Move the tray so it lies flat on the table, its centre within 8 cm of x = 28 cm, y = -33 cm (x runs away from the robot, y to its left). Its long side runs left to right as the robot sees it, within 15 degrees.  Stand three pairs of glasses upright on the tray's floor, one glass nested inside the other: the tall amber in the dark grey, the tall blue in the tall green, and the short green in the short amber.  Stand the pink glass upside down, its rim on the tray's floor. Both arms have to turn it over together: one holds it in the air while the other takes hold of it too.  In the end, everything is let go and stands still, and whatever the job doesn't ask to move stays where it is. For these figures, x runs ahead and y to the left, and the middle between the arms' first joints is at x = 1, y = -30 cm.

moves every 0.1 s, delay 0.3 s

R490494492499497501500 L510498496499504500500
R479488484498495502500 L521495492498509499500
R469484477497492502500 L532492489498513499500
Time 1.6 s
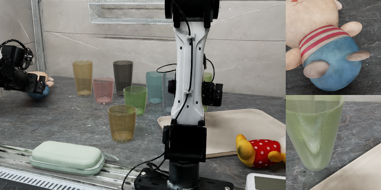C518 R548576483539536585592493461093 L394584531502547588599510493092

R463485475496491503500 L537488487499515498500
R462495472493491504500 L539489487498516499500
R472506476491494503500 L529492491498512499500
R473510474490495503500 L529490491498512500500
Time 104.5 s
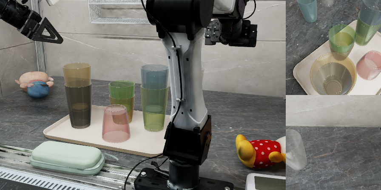C518 R567535485527547584595500469091 L439531470573557537545501411091

L501498500
L501498500
L501498500
L501498500
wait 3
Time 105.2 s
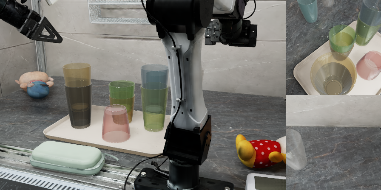C518 R567535485527547584595500469091 L439530470573557538545501411091

hold
hold
hold
hold
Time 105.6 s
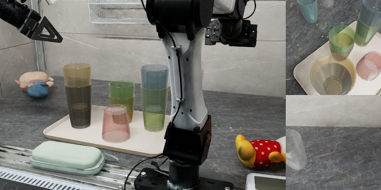C518 R567535485527547584595500469091 L439530470573557538545501411091

hold
hold
hold
hold
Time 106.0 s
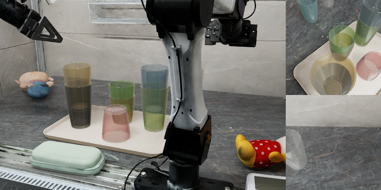C518 R567535485527547584595500469091 L439530470573557538545501411091

hold
hold
hold
hold
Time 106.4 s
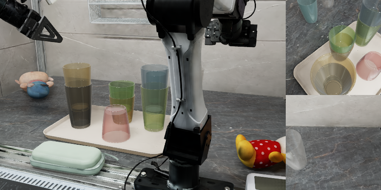C518 R567535485527547584595500469091 L439530470573557538545501411091

done
